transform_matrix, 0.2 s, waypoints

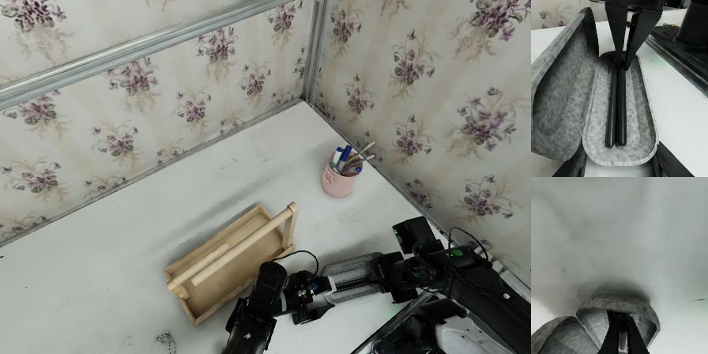R 137 -303 22, 23 22 -95, -92 36 -14, 9. L 184 -189 12, -32 -87 -39, -94 34 1, 61. Camera 154 6 758, 44 -30 -85, -56 -83 0
right matrix: -0.308 -0.923 0.231 0.137 -0.908 0.358 0.219 -0.303 -0.285 -0.142 -0.948 0.022; gripper: 0.009
left matrix: -0.128 -0.939 -0.319 0.184 -0.365 0.343 -0.865 -0.189 0.922 0.006 -0.387 0.012; gripper: 0.061

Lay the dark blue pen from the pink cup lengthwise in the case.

right matrix: -0.308 -0.925 0.221 0.134 -0.909 0.354 0.218 -0.304 -0.281 -0.134 -0.950 0.021; gripper: 0.007
left matrix: -0.127 -0.938 -0.323 0.184 -0.367 0.347 -0.863 -0.189 0.921 0.009 -0.389 0.012; gripper: 0.053
